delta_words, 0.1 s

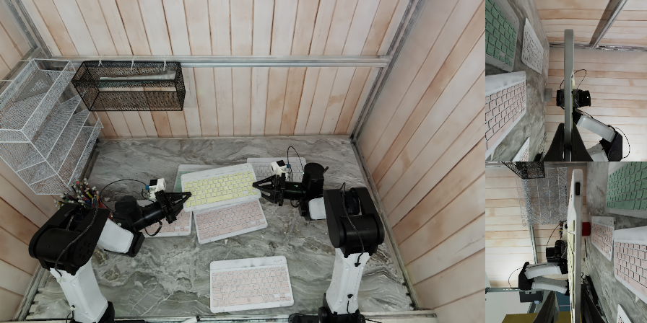R 45 752 501, -99 3 13, 3 100 -3, 23. L -175 762 476, 84 1 54, -2 -100 4, 6. Camera 908, 0 78 63, 100 0 0

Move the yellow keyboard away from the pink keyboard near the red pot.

R right 50 up 4 away 4 tipaway 1 cw 1 open 3 L right 2 up 4 near 5 tipaway 1 cw 2 close 6
